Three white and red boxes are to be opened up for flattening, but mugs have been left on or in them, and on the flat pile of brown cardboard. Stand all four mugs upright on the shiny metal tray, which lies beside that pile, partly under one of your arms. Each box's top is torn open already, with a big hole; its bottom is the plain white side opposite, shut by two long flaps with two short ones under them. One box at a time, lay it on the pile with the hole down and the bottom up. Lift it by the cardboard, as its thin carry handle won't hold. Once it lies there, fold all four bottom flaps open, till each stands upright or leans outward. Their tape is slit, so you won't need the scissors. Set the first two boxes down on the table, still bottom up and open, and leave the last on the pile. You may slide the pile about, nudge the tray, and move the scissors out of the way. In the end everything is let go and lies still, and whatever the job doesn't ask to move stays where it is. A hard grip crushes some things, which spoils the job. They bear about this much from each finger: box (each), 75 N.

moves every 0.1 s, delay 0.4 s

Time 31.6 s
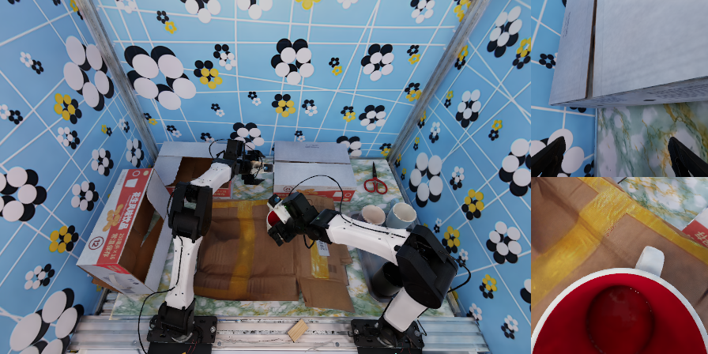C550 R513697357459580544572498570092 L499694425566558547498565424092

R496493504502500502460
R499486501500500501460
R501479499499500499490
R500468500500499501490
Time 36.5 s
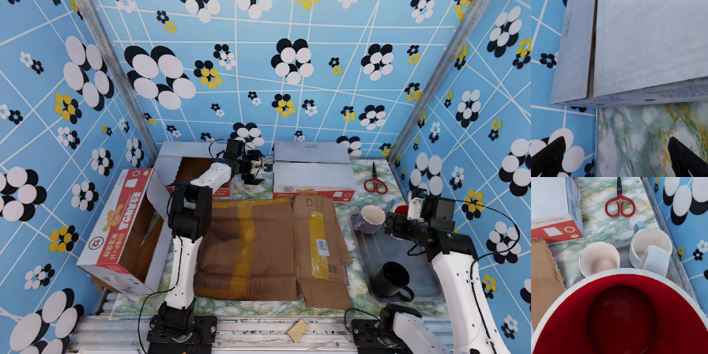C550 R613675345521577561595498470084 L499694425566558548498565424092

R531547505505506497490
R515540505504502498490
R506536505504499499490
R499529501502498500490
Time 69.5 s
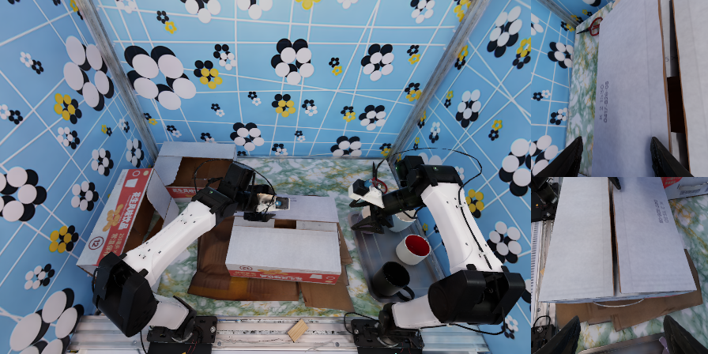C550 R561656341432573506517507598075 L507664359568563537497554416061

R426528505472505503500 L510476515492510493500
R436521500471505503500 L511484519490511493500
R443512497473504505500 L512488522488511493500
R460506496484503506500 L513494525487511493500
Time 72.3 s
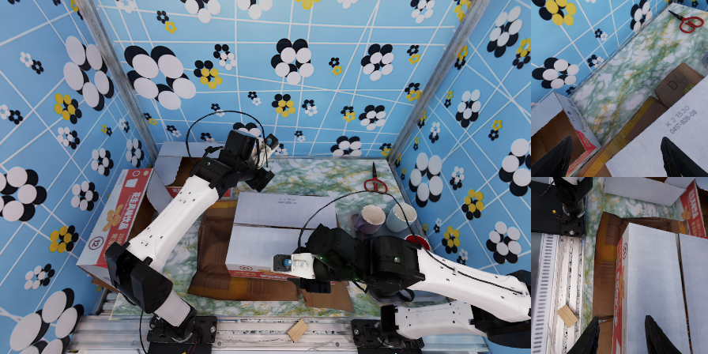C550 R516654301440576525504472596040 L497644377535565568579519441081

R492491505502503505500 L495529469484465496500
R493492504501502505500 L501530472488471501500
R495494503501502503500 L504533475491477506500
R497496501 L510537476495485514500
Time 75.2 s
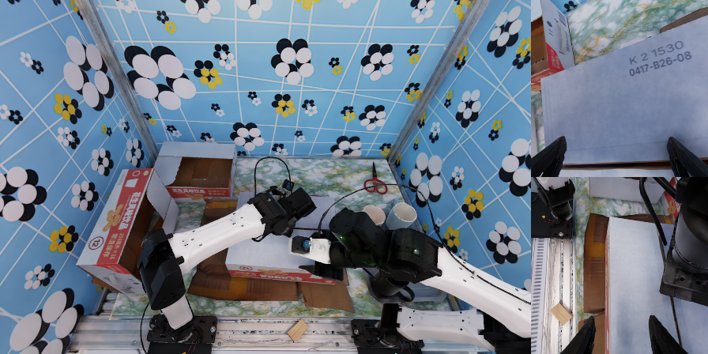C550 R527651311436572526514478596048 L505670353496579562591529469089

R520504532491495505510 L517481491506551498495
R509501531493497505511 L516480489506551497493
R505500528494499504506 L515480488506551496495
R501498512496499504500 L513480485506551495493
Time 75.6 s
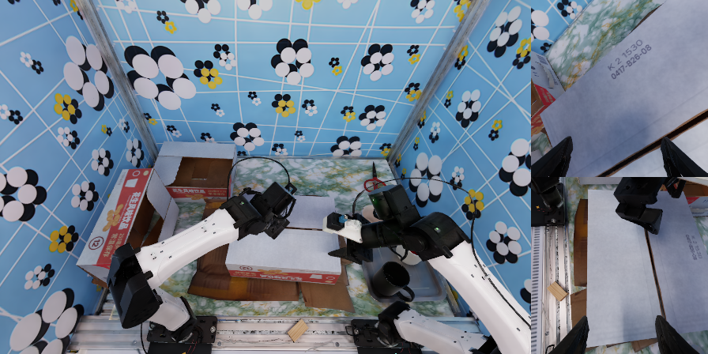C550 R548654324436574520521491597064 L504667352523578558567531432077

R498497501497498504500 L512479483506551495495
R497497492498497504500 L510479483506548495493
R497497492498497504500 L510476485506545495500
R497497492498497504500 L510476494506532494500
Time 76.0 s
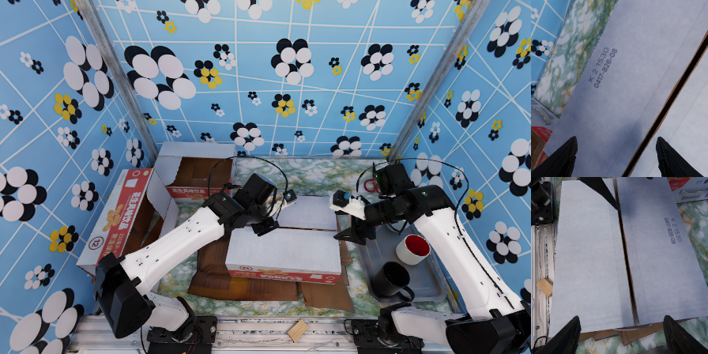C550 R552656337437575517523497597074 L504665352543578545534532411069

R497497492498498504500 L508479501504520494500
R498498493498498504500 L507483499503512494500
R499499495499499502500 L508483499502508493500
R499500496 L508484497502507493500
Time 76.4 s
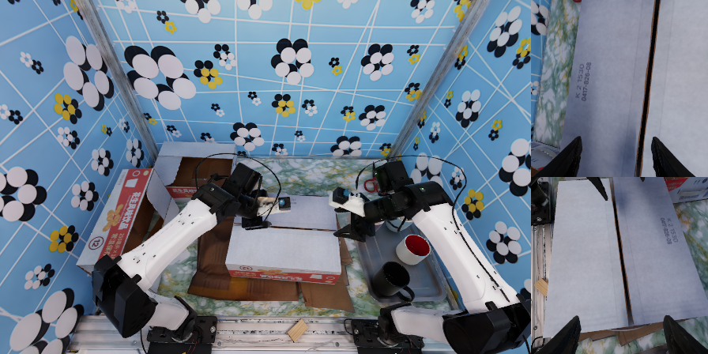C550 R551656337436575516522498598074 L504663351555578529500534406062

R499500497 L508483498502506493500
R500501498 L508483499502505493500
R500502499 L508483499502505492500
R500503499 L507485499502504493500
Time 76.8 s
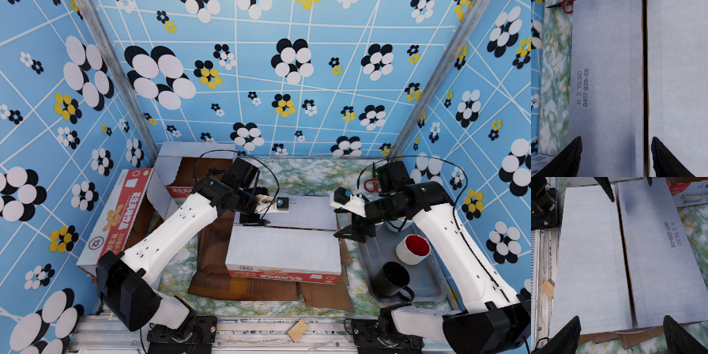C550 R551655335434573515521499598074 L503663351556579525494534406062

R500503499 L506490499501504495500
R500502500 L505492499502502496500
L503493500502501497500
L501497501
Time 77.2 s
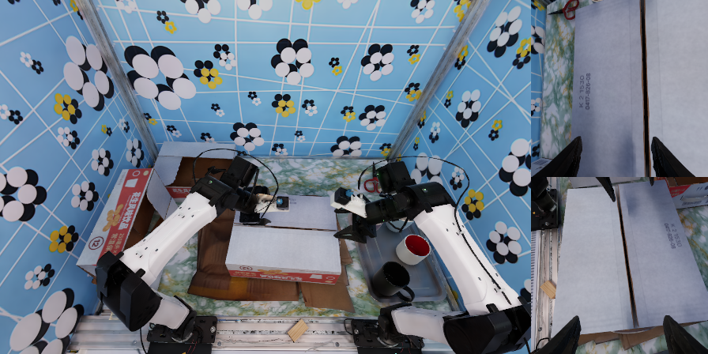C550 R551655335433573515521499598074 L504661351559577524493535407062

hold
hold
hold
hold
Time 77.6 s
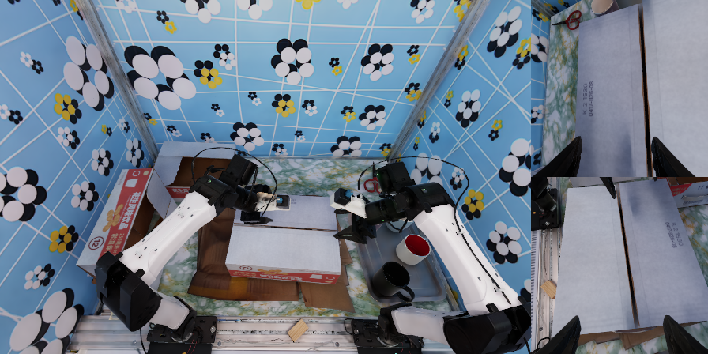C550 R551655335433573515521499598074 L506659351563574524492536407062

L498501499
L498502499
L499503500
L499504500
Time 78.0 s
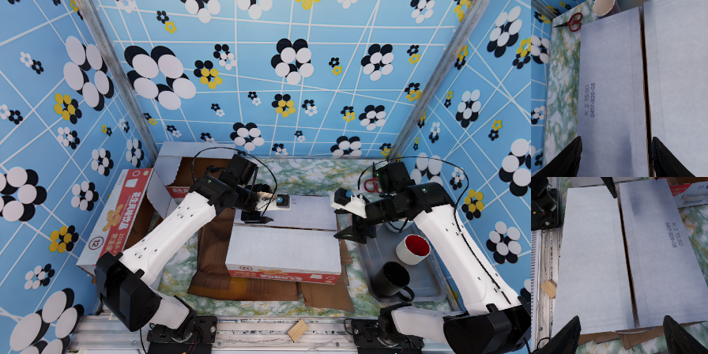C550 R551655335433573515521499598074 L506658351563574524492537407062

L499504500
L499504500
L499503500
L499502500
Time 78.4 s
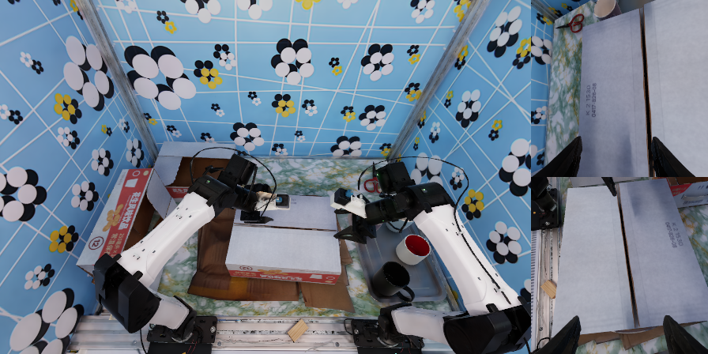C550 R551655335433573515521500598074 L506658350563573524492537408062

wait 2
L505508505501499500500
L511513509502499498500
L516523512502499497500
L521528514502499497500
L518529510
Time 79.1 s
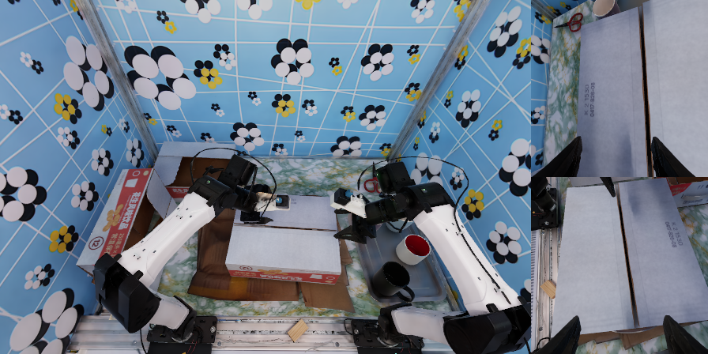C550 R551655335434573515521499598074 L506659350563574524492537407062

L515526505500500499500
L510520503
L508516504500500500500
L507517504
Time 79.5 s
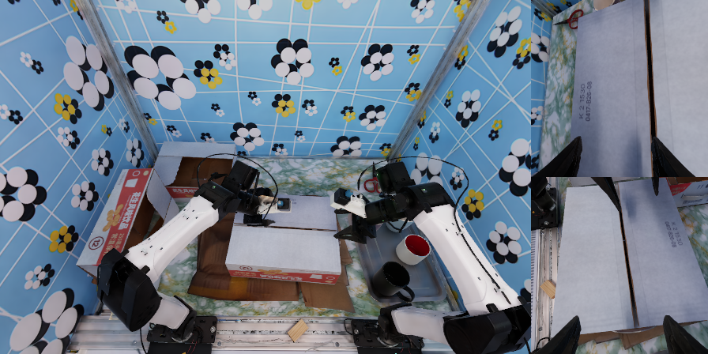C550 R551655335434573515521499598074 L508668353564573525494537408062

L507517503
L505514502
L504511502498501501500
L503510502497501502500
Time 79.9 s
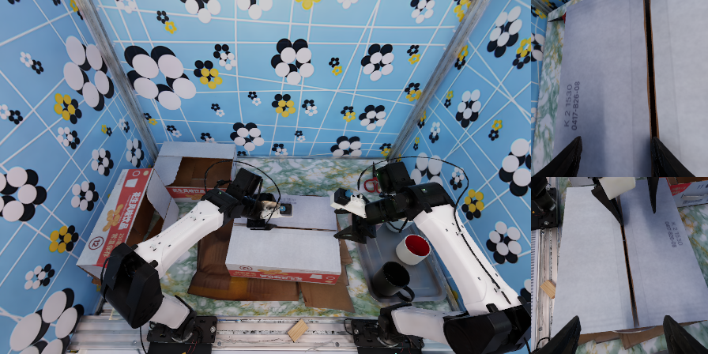C550 R551655335434573515521499598074 L509673354564573525494538408062

L504509503497501502500
L505509504497501502500
L505508505497501502500
L503502506500501502500
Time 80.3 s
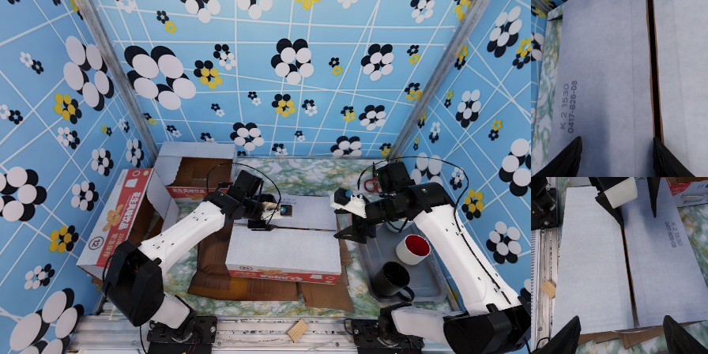C550 R551655335434573515521499598074 L510675354564572526494538408062

L502497506503501502500
L502490507506500501500
L502484509509500501500
L502478511512499500500
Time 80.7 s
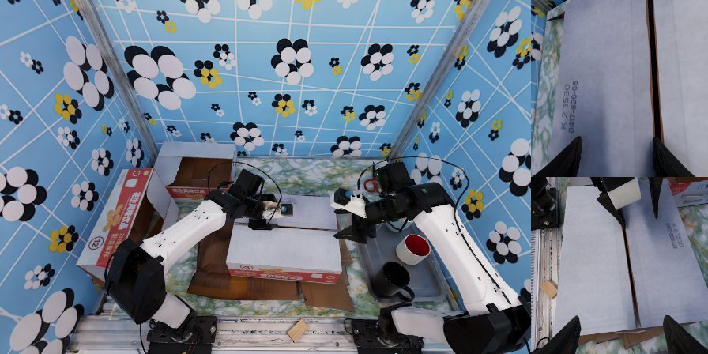C550 R551655335434573515521499598074 L510675355564573525494538408062

L503471513516499499500
L503466514516500499500
L503463514515500498500
L505462515513500497500
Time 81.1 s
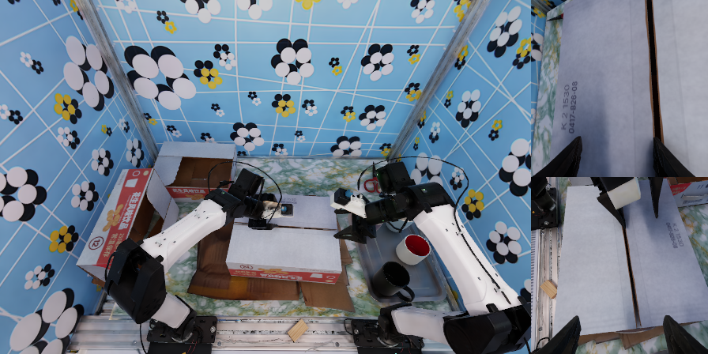C550 R551655335434573515521499598074 L510674355564573526493539408062

L506462515511500497500
L506469511508500497500
L505477508506501498500
L503486505504500499500
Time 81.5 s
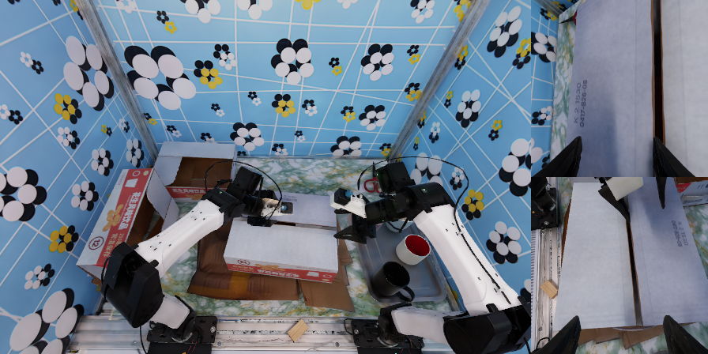C550 R551655335434573515521499598074 L510669358563570534493548412062

L503489504504500499500
L503489504503500499500
L503489504503500499500
L503490504503500499500
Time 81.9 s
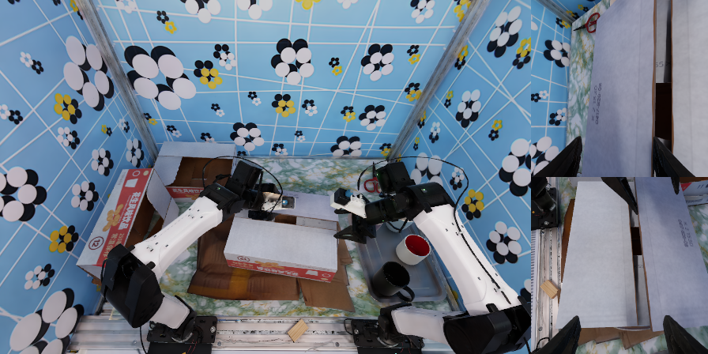C550 R551655335434573515521499598074 L510664360564568536494552415062

L502493503
L502498502
hold
hold
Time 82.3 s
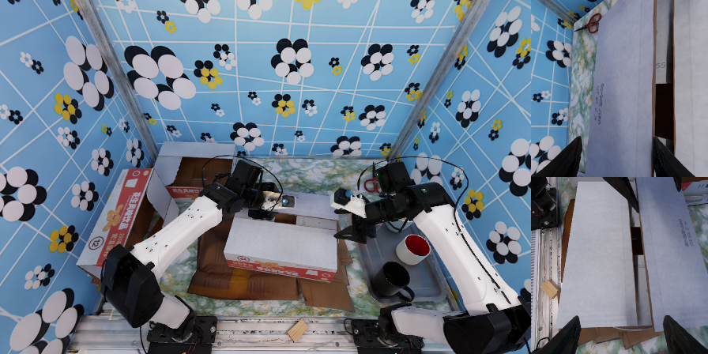C550 R551655335434573515521499598074 L511662360564567538495553416062

hold
hold
hold
R494503505497501501500 L503495502501505500500
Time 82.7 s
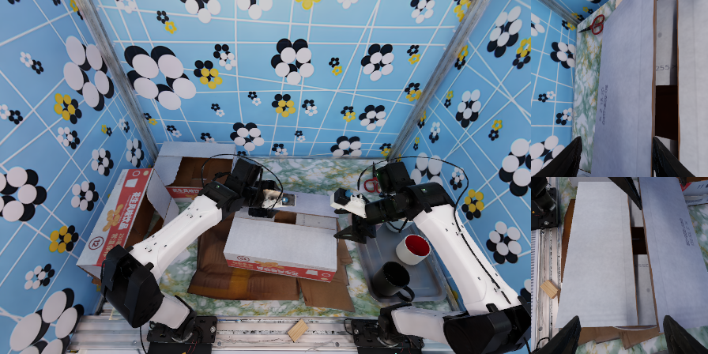C550 R551655335434573515521499598074 L511661361564566539495554416062

R487506510494501502500 L505488503501510499500
R475513517490502503500 L507482506501513497500
R466517523486502504500 L506480508499513495500
R461518523485502504500 L506482511497512494500
R460518524484501505500 L506484513495511494500
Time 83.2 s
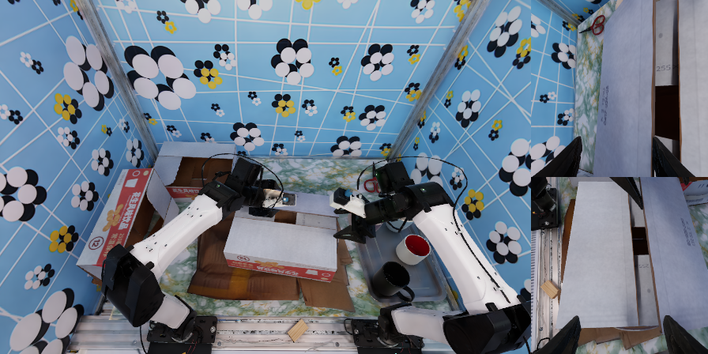C550 R550656336434574513521502598074 L512659362565565538492556417062

R469514517488500504500 L506486517492511493500
R476512512491499504500 L507485520491511491500
R486504506496499504500 L506492522487511491500
R491496503499499504500 L506499523484511492500
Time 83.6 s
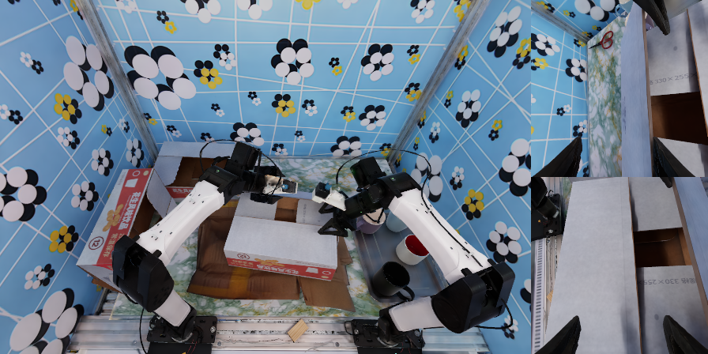C550 R539663342434575501521517596074 L514651370572560535489559420062

R494493500500499504500 L505506523482509494500
R495495500500499503500 L504510523481508496500
R496497499499499503500 L502515519482506498500
R496497499499499503500 L501519517484504500500
